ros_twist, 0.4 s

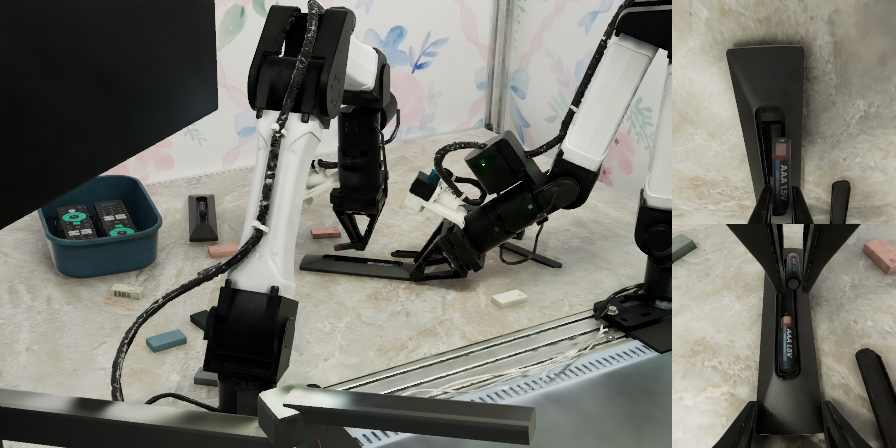R 228 -64 17, 50 60 -62, 77 -64 -1, 43. L 289 2 49, 0 -5 -100, 75 -66 3, 9. Camera -829 658 639, 80 -44 -40, -48 -88 1

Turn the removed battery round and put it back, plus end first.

right_twist: {linear: {x: 0.000, y: 0.000, z: 0.000}, angular: {x: 0.00, y: 0.00, z: 0.00}}
right_gripper: {position: 0.032}
left_twist: {linear: {x: -0.004, y: 0.002, z: -0.022}, angular: {x: 0.05, y: 0.04, z: 0.02}}
left_gripper: {position: 0.000}
